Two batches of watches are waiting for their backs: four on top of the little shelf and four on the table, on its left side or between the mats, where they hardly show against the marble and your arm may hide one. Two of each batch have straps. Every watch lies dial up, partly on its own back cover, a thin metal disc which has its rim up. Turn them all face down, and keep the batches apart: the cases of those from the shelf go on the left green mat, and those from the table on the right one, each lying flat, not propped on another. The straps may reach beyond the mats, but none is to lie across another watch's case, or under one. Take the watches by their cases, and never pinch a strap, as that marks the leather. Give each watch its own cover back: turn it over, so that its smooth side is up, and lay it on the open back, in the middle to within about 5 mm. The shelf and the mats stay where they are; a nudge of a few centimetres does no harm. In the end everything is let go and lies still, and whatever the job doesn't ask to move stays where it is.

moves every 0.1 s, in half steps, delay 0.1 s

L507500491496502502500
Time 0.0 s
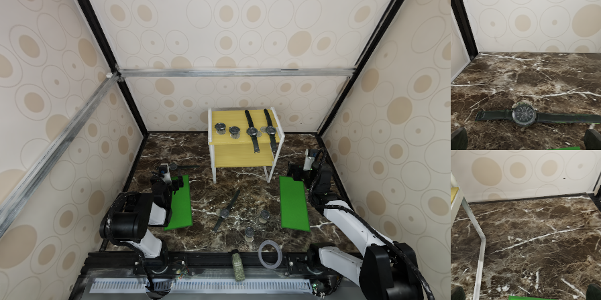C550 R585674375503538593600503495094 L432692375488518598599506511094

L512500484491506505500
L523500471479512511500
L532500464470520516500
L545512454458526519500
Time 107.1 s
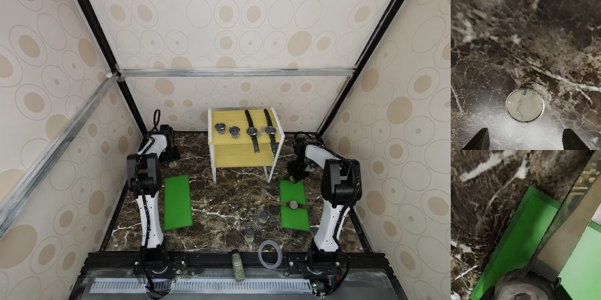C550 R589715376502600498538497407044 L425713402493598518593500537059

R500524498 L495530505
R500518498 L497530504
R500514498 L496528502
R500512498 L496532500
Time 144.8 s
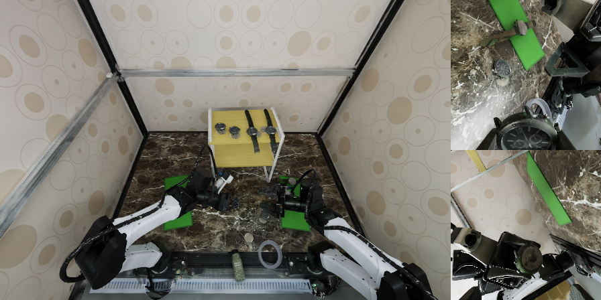C550 R532675331405523522511589455069 L512679328590544505539426445043

R461422491530466533500 L511406511529510442500
R465422492532466532500 L509406509531510444500
R469428492532468528500 L503418508528508450500
R469430494531472524500 L501422508528508452500
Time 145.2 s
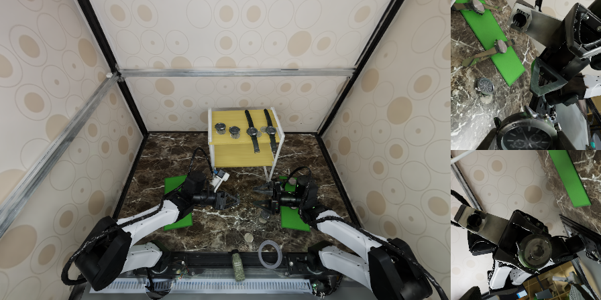C550 R527673332401513510508590457069 L513675329596527506525422443043

R471424494533478522500 L501424506529508454500
R471428497531480520500 L499428504529508456500
R478442499526486517500 L500430502528506462500
R482450498524490513500 L500428500528506468500
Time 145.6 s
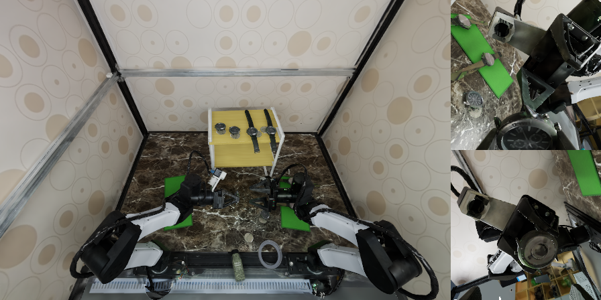C550 R523669332400506502505593463069 L513673331599513506514420442043

R479454497522492511500 L500432498527506472500
R477454497521494509500 L498438498525504475500
R476458499519496510500 L496448499524504479500
R484462502517500510500 L496454499522504481500
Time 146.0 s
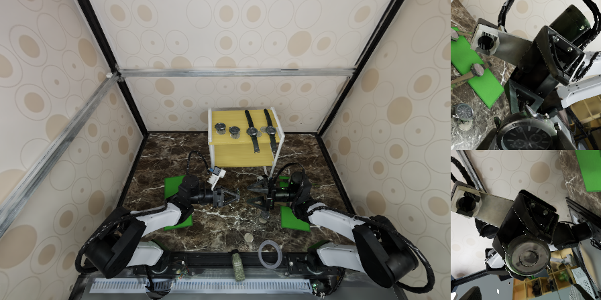C550 R521668330400505498505593465069 L514669331600506506508421440043

R489464505517502510500 L496456499522504485500
R493464507517502508500 L496460497522504485500
R495464505517502508500 L494462497521502487500
R495466505515500508500 L494462497521502487500
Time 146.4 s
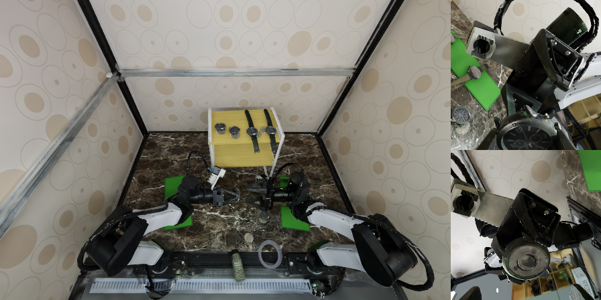C550 R520667331400505499505594465069 L514668331600504505506422438043

R495466505515500508500 L496466499519502490500
R495466505515500508500 L498472496517502492500
R496474502511500507500 L498478496513500492500
R500486500506500503500 L498484498509500495500
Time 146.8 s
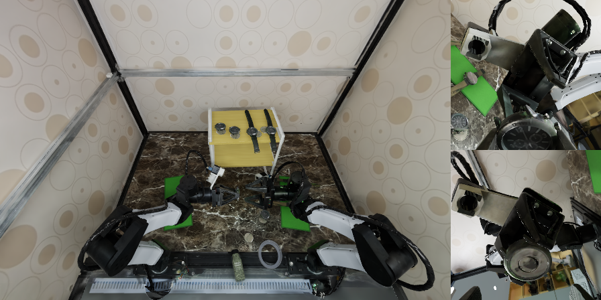C550 R519664331400502498502596471069 L513665331600500504503425434043

R500494500 L498488500506500497500
L500494500
hold
hold
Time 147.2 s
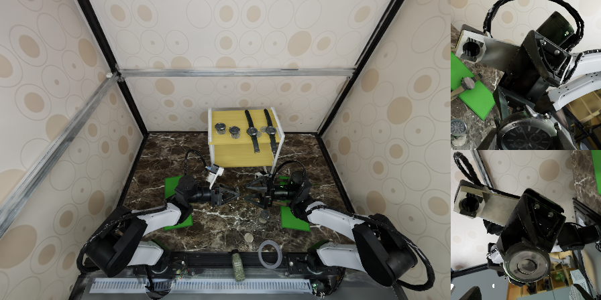C550 R519663331400501498502596472069 L513663331600498504502427432043

hold
hold
hold
hold
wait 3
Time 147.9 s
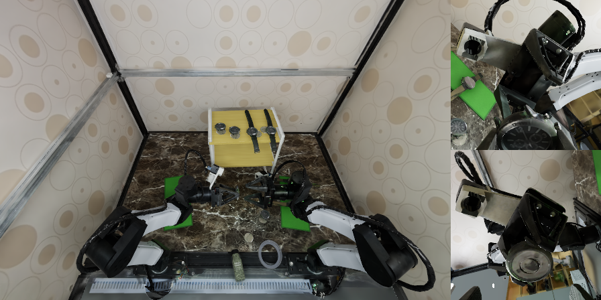C550 R519663331400501498502596472069 L513664331600499504502426432043

hold
L500498504
L500498504
L500496502
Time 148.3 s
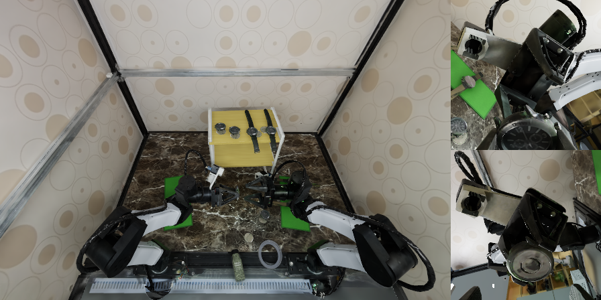C550 R519663331400501498502596472069 L513664331600499504502426433043

hold
R494502501
R488502501
R478504503
R474506505498502500500
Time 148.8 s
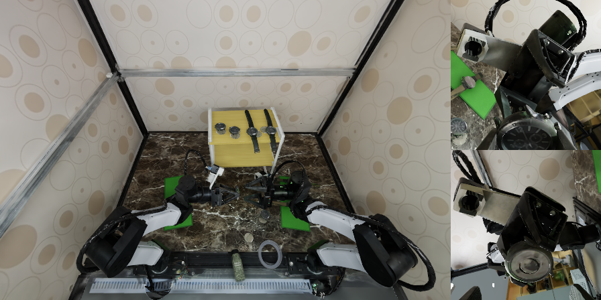C550 R518663330400501497502596472069 L513664331600499504502426432043

R477510509
R479508511
R481502510
R479500509
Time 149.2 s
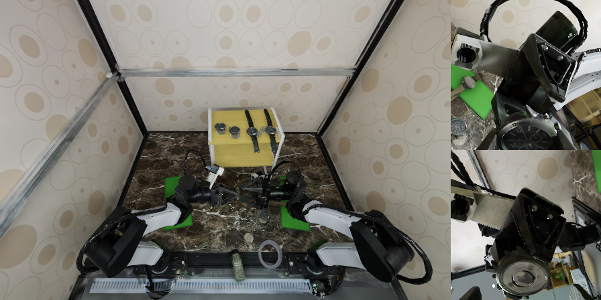C550 R515664331400502498503596471069 L513664331600499504502426432043

R485500508
R485502508
R485502508
R487500508500502502495
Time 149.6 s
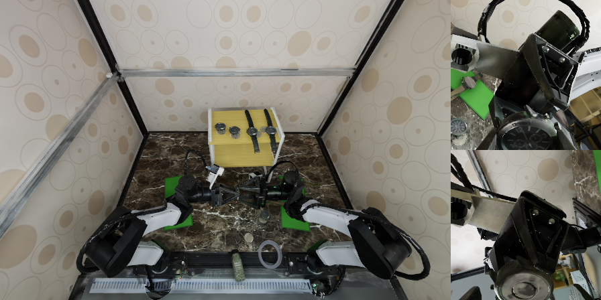C550 R512664331400502498503596471069 L513664331600499504502426432043

R493500507500502502495
R497500506500502502494
R497500506
R497500504
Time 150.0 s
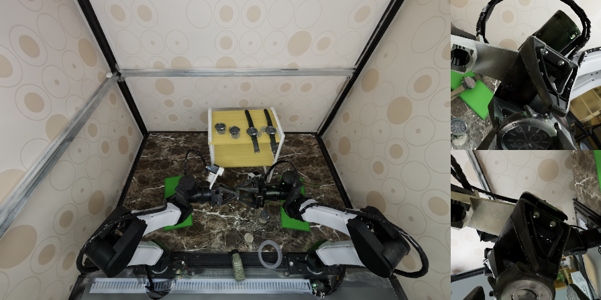C550 R512664331400502498503596471063 L513664331600499504502426432043

R497500504
R499500504
hold
R500500500498500500495
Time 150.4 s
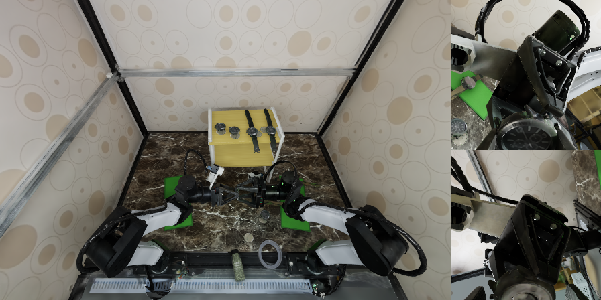C550 R511664331400502499502596471063 L513664331600499504502426432043

R500500500500500500495
R500500500500500500490
R500502500500500500490
R500502500500500500490
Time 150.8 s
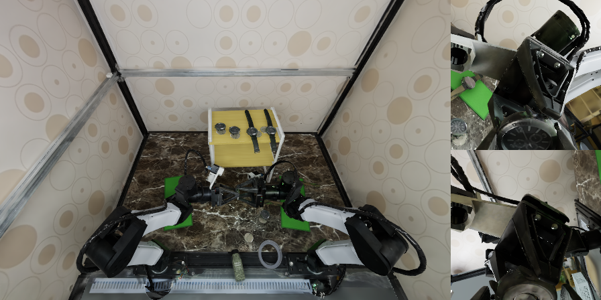C550 R511664332400501499502596471050 L513664331600499504502426432043

R500502500500500500490
R500502500498500500490
R500502500500500500490
R500502500500500500495
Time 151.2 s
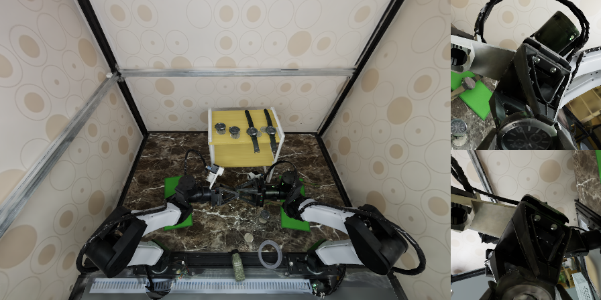C550 R511664332400501499502596471043 L513664331600499504502426432043

R500502500500500500495
R500500500500500500495
R500502500500500500505
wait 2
L500502500500500500514
